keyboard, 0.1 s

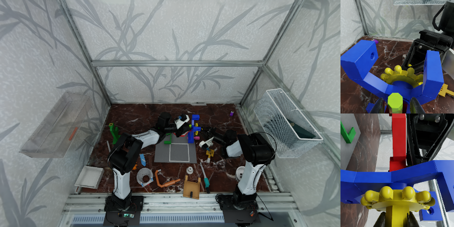R 193 755 497, -85 -2 53, 2 -100 -1, 24. L 118 724 495, 94 25 25, 25 3 -97, 28. Camera 894, 0 77 64, 100 0 0

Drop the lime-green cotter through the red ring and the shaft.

R> x24 L> a2 r1 s1
